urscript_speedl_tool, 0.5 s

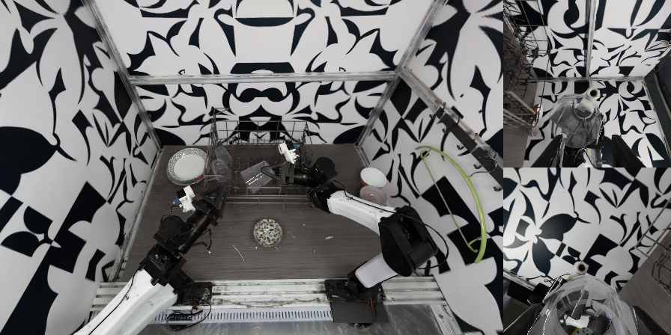R 40 557 430, -99 -12 8, -7 86 50, 72. L -91 560 351, 55 -8 83, -6 -100 -5, 40. Camera 888, 0 78 63, 100 0 0

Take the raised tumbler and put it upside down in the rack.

speedl(in_tool([0.102, 0.004, 0.004, -0.04, -0.16, -0.27]), a=5) # right
rq_move(161) # right
speedl(in_tool([0.096, -0.052, -0.005, 0.22, 0.20, -0.07]), a=5) # left
rq_move(142) # left
